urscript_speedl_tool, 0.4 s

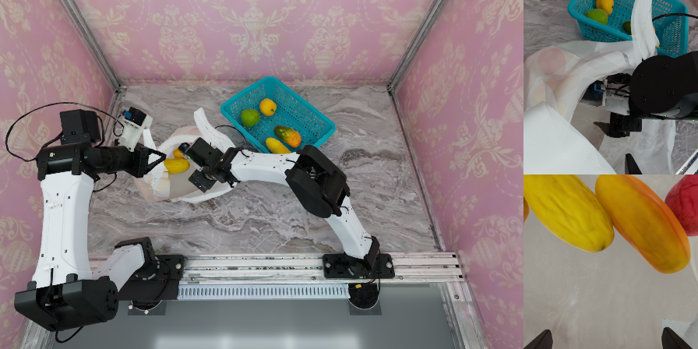R -179 812 455, -41 81 41, 58 -11 81, 78. L -257 613 390, 54 67 51, 81 -25 -53, 20. Camera 872, 1 88 48, 100 -1 0

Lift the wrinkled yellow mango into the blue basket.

speedl(in_tool([0.072, 0.041, 0.047, 0.15, 0.11, -0.49]), a=5) # right
rq_move(42) # right
speedl(in_tool([0.000, 0.000, 0.000, 0.00, 0.00, 0.00]), a=5) # left
rq_move(226) # left
